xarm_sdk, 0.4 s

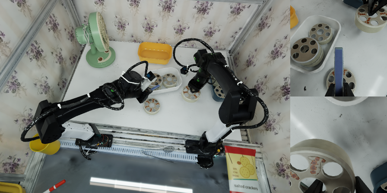R 294 -240 140, 2 2 -100, 76 -65 1, 41. L 228 12 200, 47 -62 -62, -79 -61 0, 10. Camera -196 8 894, 49 3 -87, 7 -100 0
right.set_servo_cartesian([294.4, -240.3, 140.4, 179.6, -1.6, 49.3])
right.set_gripper_position(394)
left.set_servo_cartesian([227.6, 11.5, 200.2, 179.6, -51.4, -52.2])
left.set_gripper_position(94)

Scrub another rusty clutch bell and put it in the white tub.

right.set_servo_cartesian([321.2, -156.1, 153.4, 180.0, -2.6, 60.7])
right.set_gripper_position(0)
left.set_servo_cartesian([247.0, -15.5, 195.8, 179.6, -51.4, -52.5])
left.set_gripper_position(0)
